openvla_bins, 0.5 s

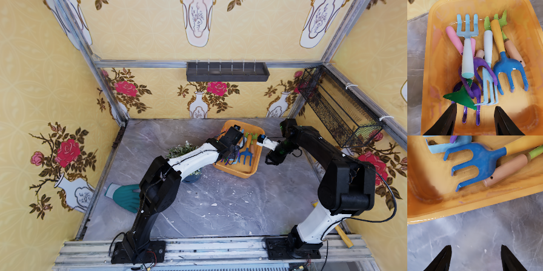R 333 115 807, -19 51 84, 62 -60 51, 56. L 136 66 818, 30 4 95, 88 37 -30, 42. Camera 796, 0 -64 -77

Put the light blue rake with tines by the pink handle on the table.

127 128 128 129 128 128 161 132 122 140 125 131 129 117
